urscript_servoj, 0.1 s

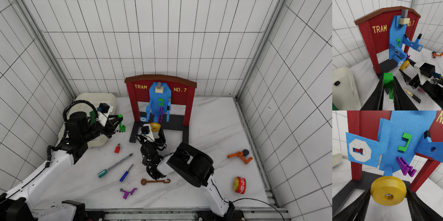R joints 55 124 56 68 62 -16, 391 -5 127, 99 -11 0, -11 -96 27, 71. L joints -12 68 46 5 28 9, 362 150 254, 73 -63 -27, -66 -75 -1, 17. Camera -120 -62 880, 64 0 -76, 0 -100 0
servoj([0.9587, 2.1621, 0.9797, 1.1859, 1.0747, -0.2705]) # right
rq_move(59) # right
servoj([-0.2044, 1.1939, 0.8106, 0.0820, 0.4928, 0.1593]) # left
rq_move(207) # left

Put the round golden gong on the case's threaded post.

servoj([0.9551, 2.1636, 0.9863, 1.1828, 1.0715, -0.2732]) # right
rq_move(171) # right
rq_move(255) # left
